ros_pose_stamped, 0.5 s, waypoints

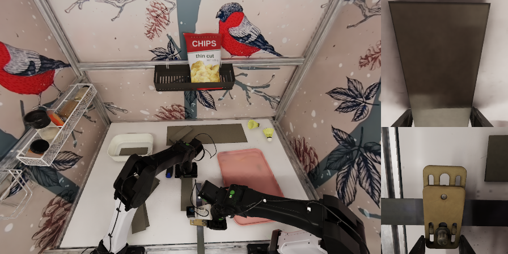R 110 -54 61, -6 29 -95, 100 -1 -7, 32. L 323 35 16, -1 -1 -100, -1 -100 1, 56. Camera -62 18 811, 68 -1 -73, -2 -100 -1
right_pose: {position: {x: 0.1097, y: -0.0542, z: 0.0608}, orientation: {x: -0.707, y: -0.691, z: -0.080, w: 0.127}}
right_gripper: {position: 0.0325}
left_pose: {position: {x: 0.3230, y: 0.0349, z: 0.0163}, orientation: {x: 1.000, y: -0.003, z: -0.004, w: 0.007}}
left_gripper: {position: 0.0562}

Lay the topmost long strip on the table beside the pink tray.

right_pose: {position: {x: 0.1098, y: -0.0542, z: 0.0608}, orientation: {x: -0.707, y: -0.691, z: -0.078, w: 0.126}}
right_gripper: {position: 0.0190}
left_pose: {position: {x: 0.3224, y: 0.0351, z: 0.0163}, orientation: {x: 1.000, y: 0.001, z: -0.002, w: 0.000}}
left_gripper: {position: 0.0744}
